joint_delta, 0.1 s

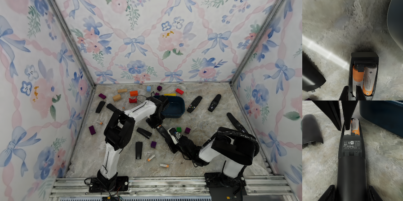R joints 57 101 17 53 17 10, 237 -39 15, 70 51 -50, 59 -81 0, 39. L joints -39 121 95 -61 1 -77, 318 40 41, 2 -4 -100, 59 -80 5, 11. Camera -118 68 882, 61 0 -80, -3 -100 -2

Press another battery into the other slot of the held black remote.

R500500500500500500461 L555458480483604597518
